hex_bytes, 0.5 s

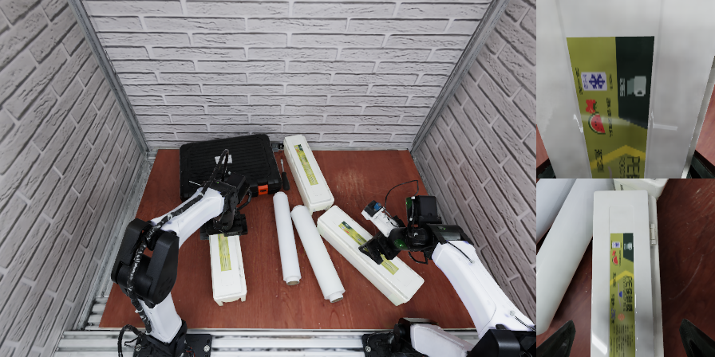R 317 751 373, -35 85 40, 76 0 65, 96. L -130 801 413, -11 99 8, 98 9 19, 87. Camera 885, 1 78 62, 100 -1 0

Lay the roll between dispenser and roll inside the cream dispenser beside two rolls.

8008008008008008000107767B68D0792766802380
